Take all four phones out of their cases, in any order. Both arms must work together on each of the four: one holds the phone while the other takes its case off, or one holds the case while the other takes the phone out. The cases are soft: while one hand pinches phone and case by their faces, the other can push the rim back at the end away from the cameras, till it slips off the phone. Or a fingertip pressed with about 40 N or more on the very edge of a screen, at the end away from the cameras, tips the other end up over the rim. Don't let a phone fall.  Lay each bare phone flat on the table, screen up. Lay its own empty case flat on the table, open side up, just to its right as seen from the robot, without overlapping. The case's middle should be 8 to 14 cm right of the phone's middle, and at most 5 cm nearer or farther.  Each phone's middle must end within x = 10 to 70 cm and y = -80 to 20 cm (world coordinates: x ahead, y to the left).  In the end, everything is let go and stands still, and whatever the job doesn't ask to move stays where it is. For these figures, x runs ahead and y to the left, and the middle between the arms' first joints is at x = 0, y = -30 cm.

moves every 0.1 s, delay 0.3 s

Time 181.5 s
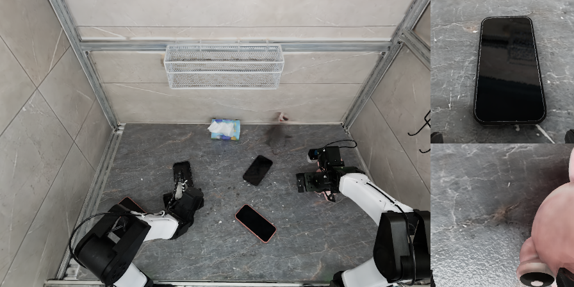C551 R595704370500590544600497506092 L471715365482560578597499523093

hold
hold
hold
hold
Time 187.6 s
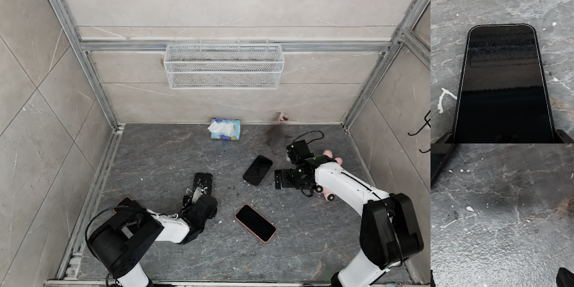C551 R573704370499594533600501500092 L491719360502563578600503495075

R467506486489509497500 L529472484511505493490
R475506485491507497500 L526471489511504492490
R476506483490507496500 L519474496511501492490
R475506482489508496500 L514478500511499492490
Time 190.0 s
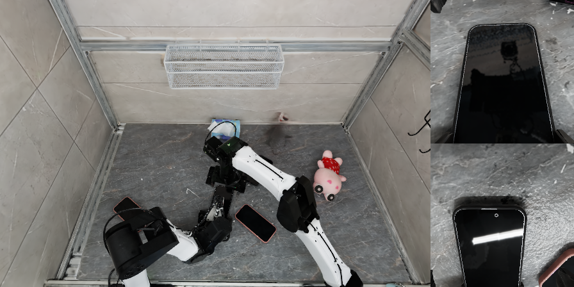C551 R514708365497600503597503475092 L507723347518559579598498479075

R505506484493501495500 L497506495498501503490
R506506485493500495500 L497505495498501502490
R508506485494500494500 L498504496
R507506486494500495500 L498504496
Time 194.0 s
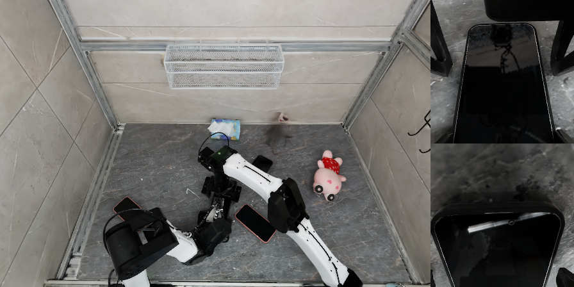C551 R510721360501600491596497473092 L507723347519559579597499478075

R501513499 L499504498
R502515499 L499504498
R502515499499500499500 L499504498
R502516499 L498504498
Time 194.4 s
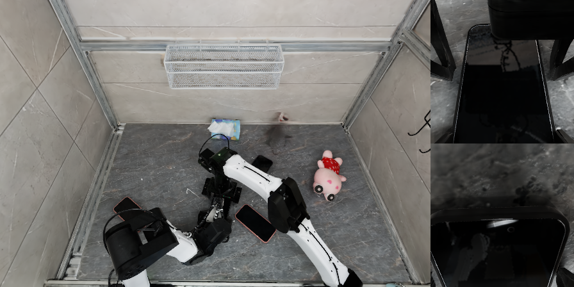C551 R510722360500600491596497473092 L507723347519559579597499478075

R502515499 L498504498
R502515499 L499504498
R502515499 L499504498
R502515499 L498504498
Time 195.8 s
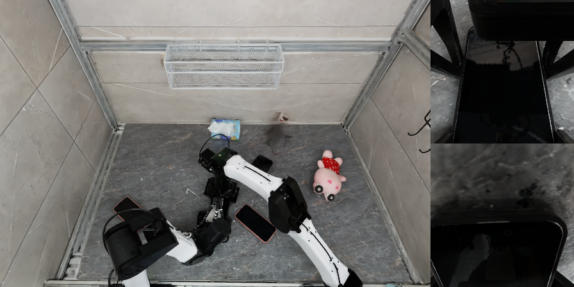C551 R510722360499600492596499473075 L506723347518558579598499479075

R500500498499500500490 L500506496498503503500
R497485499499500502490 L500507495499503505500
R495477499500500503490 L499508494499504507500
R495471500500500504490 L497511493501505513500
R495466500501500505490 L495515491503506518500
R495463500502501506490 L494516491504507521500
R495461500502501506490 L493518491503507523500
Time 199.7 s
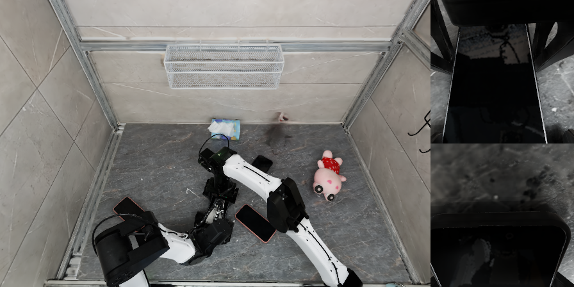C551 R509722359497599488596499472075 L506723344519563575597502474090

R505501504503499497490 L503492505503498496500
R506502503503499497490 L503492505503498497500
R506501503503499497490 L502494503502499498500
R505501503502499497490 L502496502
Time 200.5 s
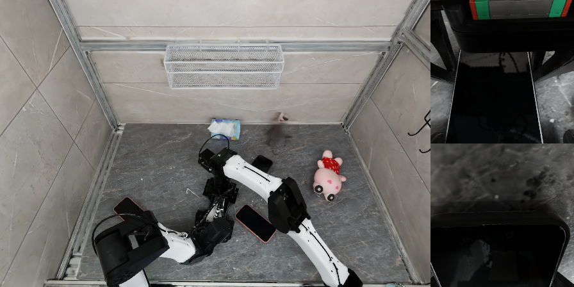C551 R509722359497599490596500473075 L507721345519560577597501475090

R502502501 L499502498
R502502501 L499502498
R501503499 L499502498
R500503498 L498502498
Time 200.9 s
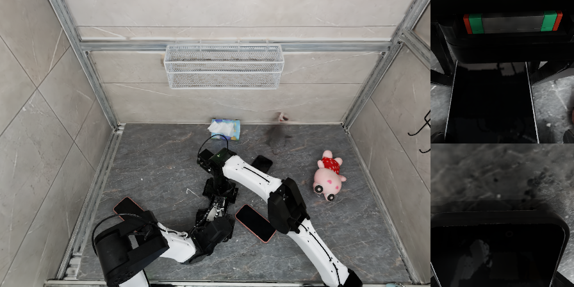C551 R509722359499600492596499473075 L507720346520560578597500475090

R500503498 L498502498
R499503498 L498503498
R499503498 L498504498
R499503498 L498504498
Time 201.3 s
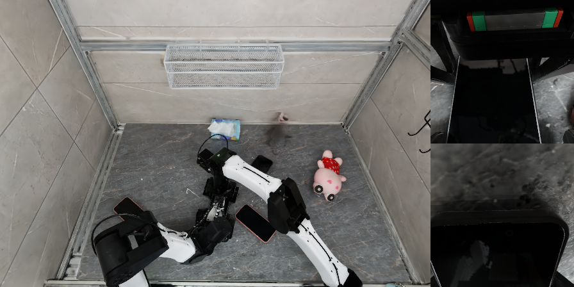C551 R510721360501600493596498474074 L507719346520559578597500475090

R499503498 L498503499
R499502498 L498503499
R499502498 L499502499
R499501498 L500502499
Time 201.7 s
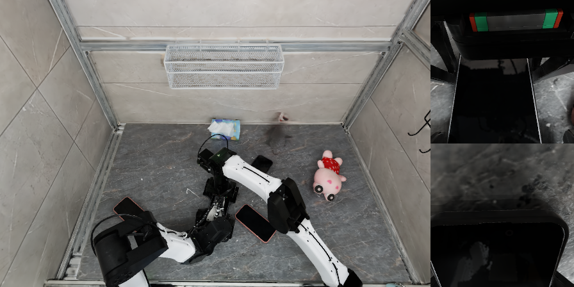C551 R510722360500600492596498473074 L507719346520560578597500475090

R499501498 L499502499
R499501498
R499501498 L497502501
R499501498 L495502503
R499501498 L494501503
L495501502
L497501501
hold
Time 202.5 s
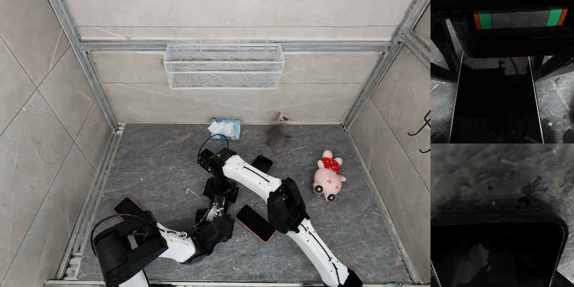C551 R510722360500600492596498473074 L507720346520560578597500475090

hold
hold
hold
L501498501
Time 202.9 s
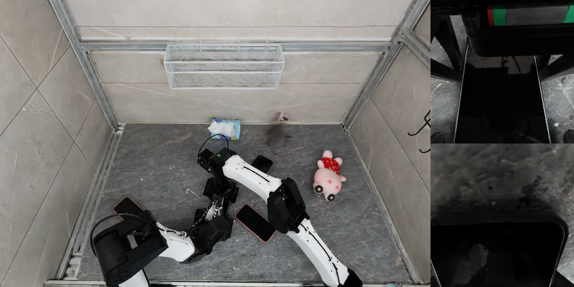C551 R510722360500600492596498473074 L506720346519561577597500476090

L502497501
L501498500
hold
hold
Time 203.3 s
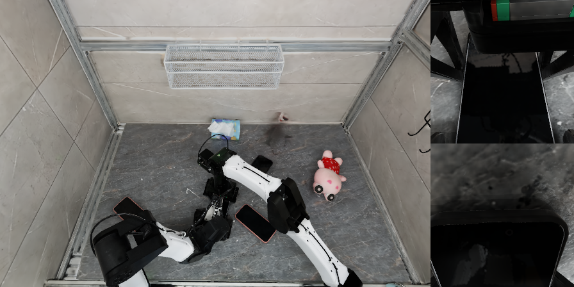C551 R510722360500600492596498473074 L505721346519561577597501475090

hold
hold
hold
L500499500
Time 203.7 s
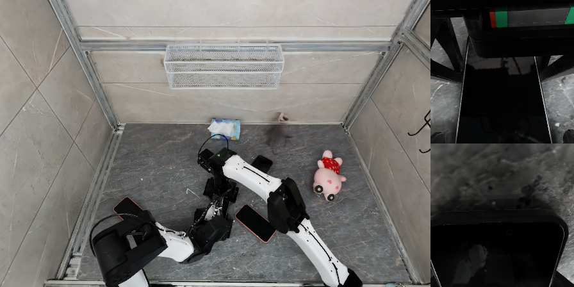C551 R510722360500600492596498473074 L506720346520560577597500475090

hold
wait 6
L500500500500500500467
L500500500500500500467
L500499500500500500481
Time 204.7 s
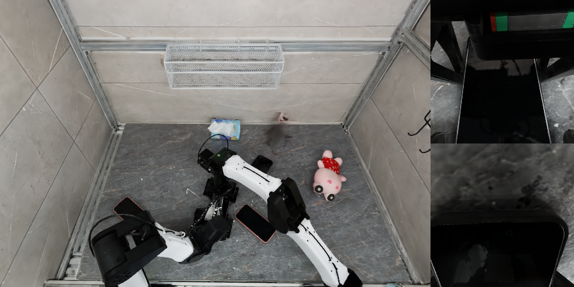C551 R510722360500600492596498473074 L506720346520560578597500475090

L500500500500500500487
L500500500500500500487
L500500500500499500487
R500500500 L500498499
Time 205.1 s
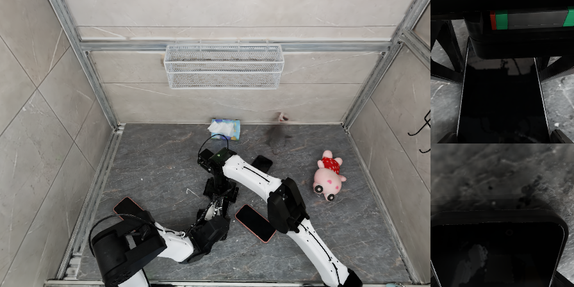C551 R510722360500600492596498473074 L506720346520560577597500475071

L500497498499500500490
R500499500 L498493495
R500498500 L497490492
R500498500 L496488488
R500498500 L496489487
R500498500 L495491488503498499490
R499498500 L495493491503498499490
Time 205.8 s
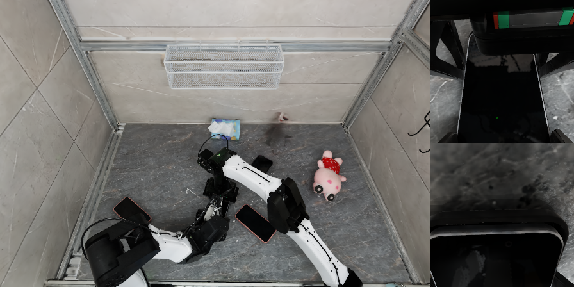C551 R510722360500600492596498473074 L505718344520562576597500474071

R499498500 L496494494504498499490
R499498500 L497492496504497498490
R500498500 L497491496505497498490
R499498500 L497491495505497498490
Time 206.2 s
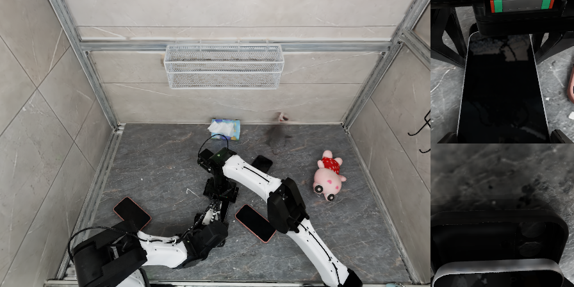C551 R510722360500600492596498473074 L504717340521562575596501473071

L497492496505497497490
L497493499504497498490
R499498500 L498493502503497498490
L499493503504497498490
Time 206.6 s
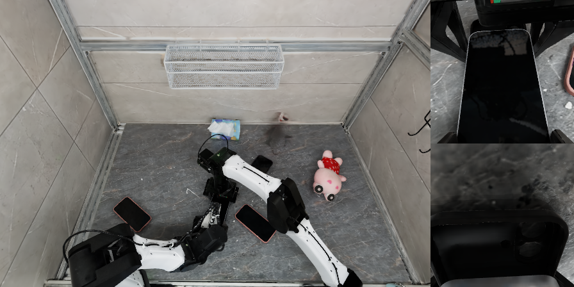C551 R510722360500600491596497473074 L503716337521562576596501473071

L500493504504497497490
L500493504504497497490
L501493504503498497490
L501494503503498498490
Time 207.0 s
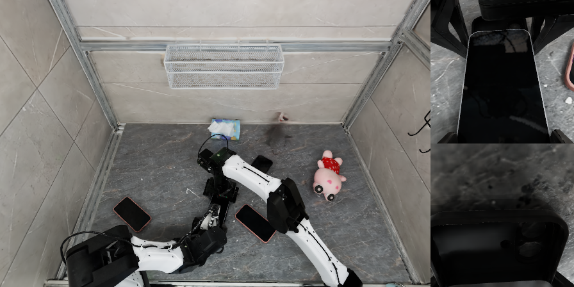C551 R510722360500600491596497473074 L502716337520561576596502473071

L501494503503498498490
L500496502
L500497502
hold
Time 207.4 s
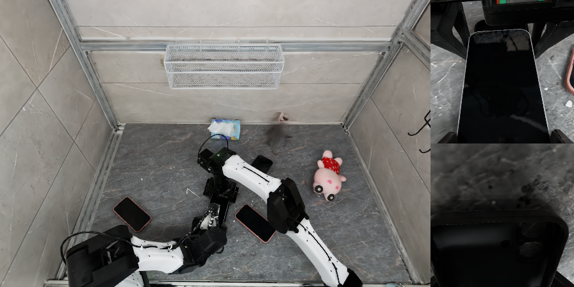C551 R510722360500600491596497473074 L503715337520560578597501474071

hold
hold
hold
L497498492
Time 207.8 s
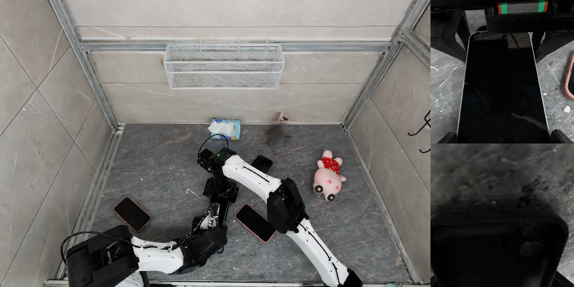C551 R510722360500600491596497473074 L503714337520558579597500475071

L495497484502500500490
L491495470504500500490
L487497461504500501490
L487501471
R498499502 L479503480500496502490
R497499503 L472506486498494504490
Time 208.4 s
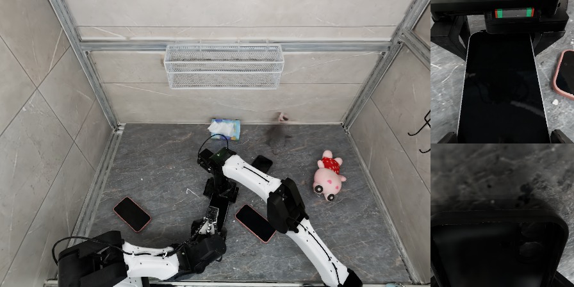C551 R510722360501600491596497473074 L503711334522554581597498475071

R497495501501499502490 L459507485497491505490
R497491498 L452508484497490507490
R497487496501497502490 L445510485496488508490
R495484488501494502490 L440513485496487510490
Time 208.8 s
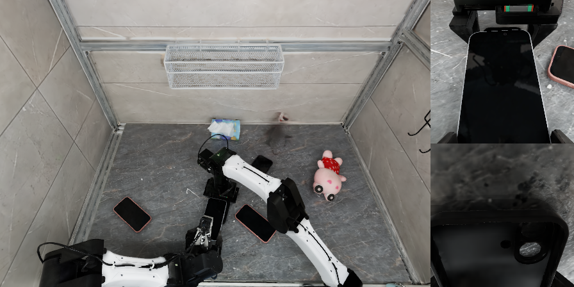C551 R510722359501600491596497473074 L499708325523550584597494477071

R494481480501490502490 L437513485495486512490
R493478472501487502490 L435513484495486513490
R493479477502489502490 L446512489496489513490
R491484473502486502490 L450508491498490513490
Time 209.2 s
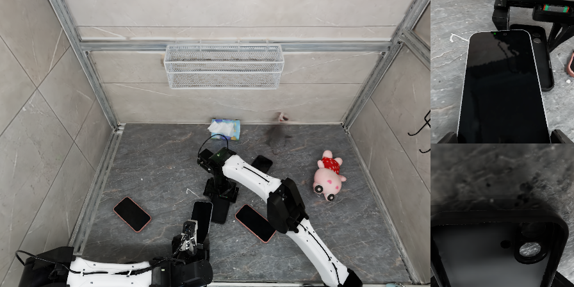C551 R510722359501600491597497474074 L488707321517551584599489487071

R491491469502484502490 L452504492499490512490
R494494472502485502490 L459502493499492512490
R493498478502487502490 L467500497500493511490
R493501487503490503490 L475497500501495510490
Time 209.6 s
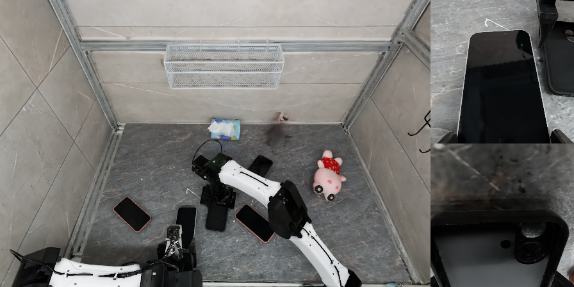C551 R507720350502600490599496486074 L476709317509555583599489497071

R496500494502494503490 L482496500501498510490
R500500496501496502490 L485496500501499511490
R501500497500497501514 L487496501501500511490
R501500497500497501512 L488496501501500511490
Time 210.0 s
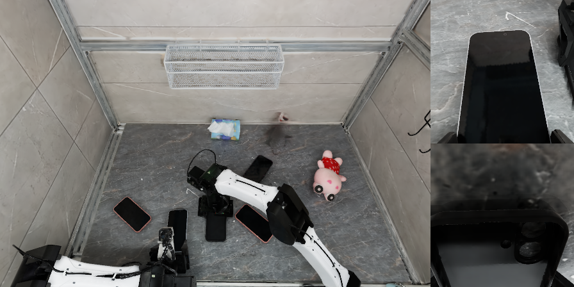C551 R505722343504599490600496496074 L470710315504556583599489503071

R502497497500497500510 L496499510502500510490
R502495497 L505503518503500509490
R502486498 L515510526503501507490
R502477500 L524517529504503507490
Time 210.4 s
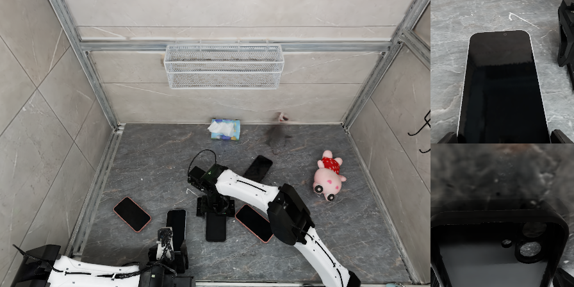C551 R505722343502600491600497498086 L469710316502556583600491503071

R502473501 L525518526503505506490
R507470501500496500506 L525518521502506502490
R514470498498493498506 L524517516502506497490
R525476496498486497500 L518513509501505496490
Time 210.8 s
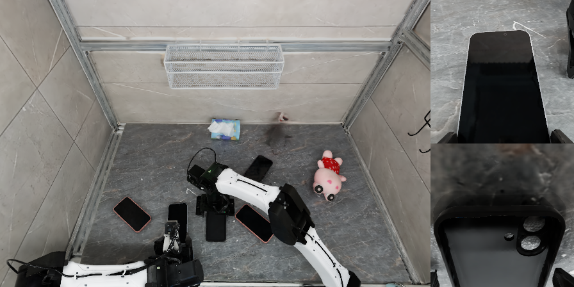C551 R505720343502600492600498498086 L471711322495554584600497508071

R532478497499480499500 L513509504500505496490
R541484496500475499500 L509504501499504495490
R543486497501472500500 L504504500498503497490
R539487500503470502500 L501506499497503499490
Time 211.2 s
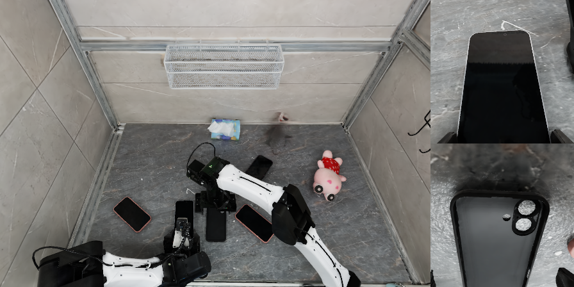C551 R506713343502600491600498506091 L476717328494551586600503505071

R537490501503468503500 L499507498497502499490
R537492501503468503500 L499509497496502499490
R537493501503468503500 L501510498496502499490
R537493501503468503500 L501512499496501500490
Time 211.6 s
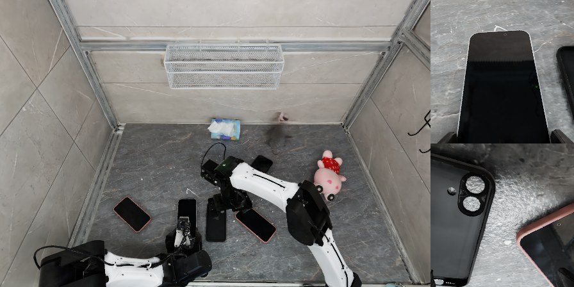C551 R519711341506599489596497529091 L478716328496550587600500504071

R537493501503467503500 L501515499495501500490
R532493501503471502500 L501514499496501500490
R527494501503474502500 L501510499497501499490
R517495501503482501500 L502503499498500499514
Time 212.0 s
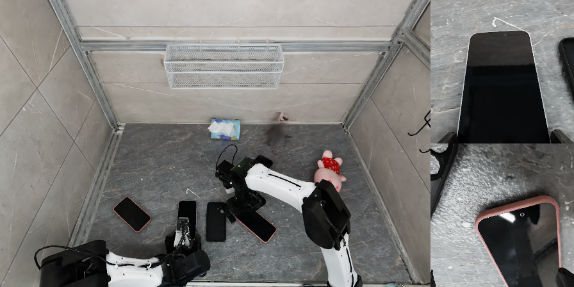C551 R531711340507599490584499554091 L477719328497553585600500503071

R510496501502488501500 L501500499498500499512
R505496501502493500500 L501494497498500500510
R505496500501495500500 L500488495
R505496499501497500500 L500478492497501501500
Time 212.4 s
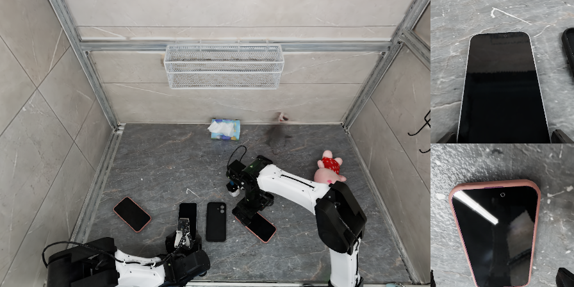C551 R538710341507599492571500570091 L478721328498554584600500503077

R505496499 L499472490496501502500
R505496499 L499476499491505504510
R504497499 L498485509487508508510
R502498499 L500496522481513510506
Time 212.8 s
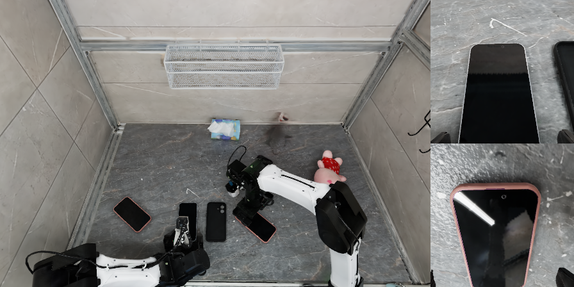C551 R538710341507600493568500573091 L479715328500553585600495503082

R501500499 L510501528476520510500
L517503518480521506500
L525503519480525504500
L528503521479527503500
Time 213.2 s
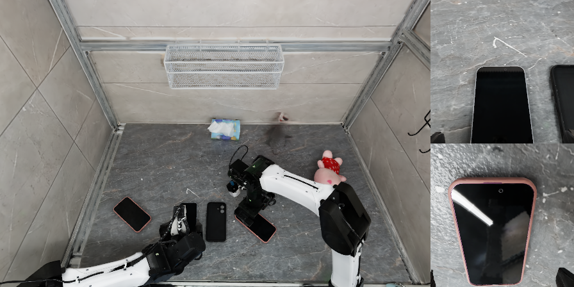C551 R539709341507600494568500574091 L477707334500560580600496503090

L523498520484520500500
L524495522484521500500
L523498518483521501500
L520498518484518501500
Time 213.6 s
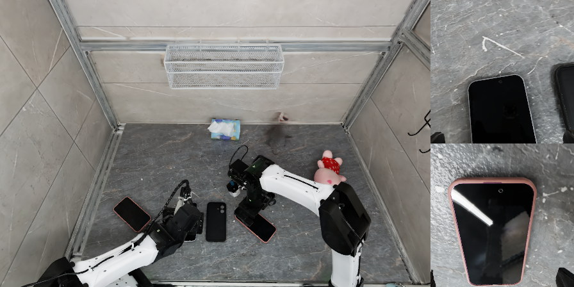C551 R539709341507600494568500574091 L478708343504574567599503490090

L518498515485517500500
L515500509486516500500
L513500509487514501500
L512500507488512500500
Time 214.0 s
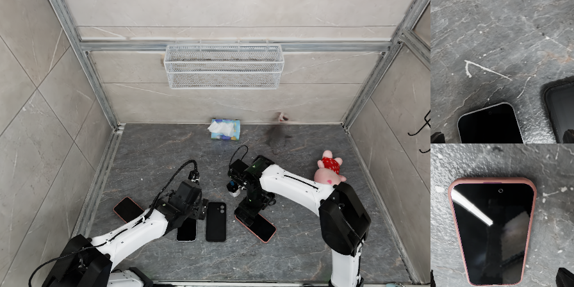C551 R539709341507600494568500574091 L483707352511582556597504476090

L512500503489510500500
L510500500491508499500
L509500500492507499500
L508500501492506499500
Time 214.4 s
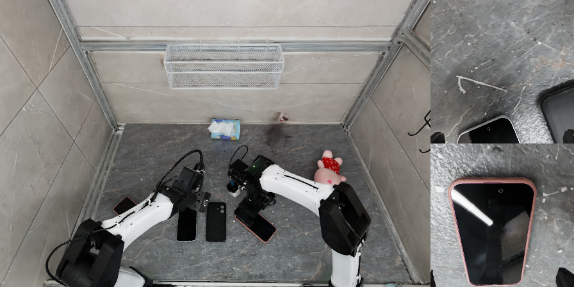C551 R539709341507600494568500574091 L485707357513587547594504467090

L508499504492506499500
L508499504492506499500
L508500501493505498500
L507500497494504497500
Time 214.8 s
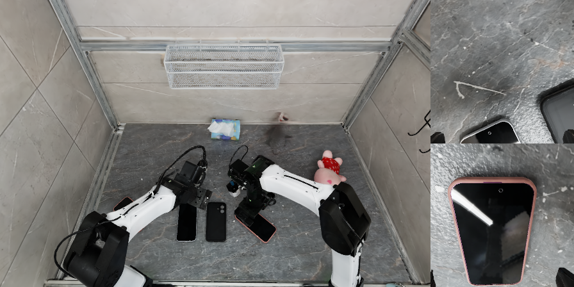C551 R539709341507600494568500574091 L486707359513590542592504462090

L506501495495503497500
L506500496496502497500
L506500497496502497500
L507500497496502497500
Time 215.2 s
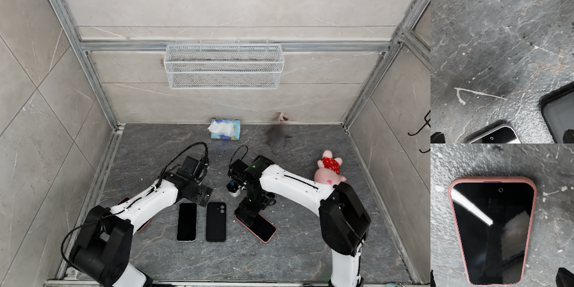C551 R539709341507600494568500574091 L486706361513591539591504459090

L506500497497501497500
L504500498498501498500
L502500498
hold
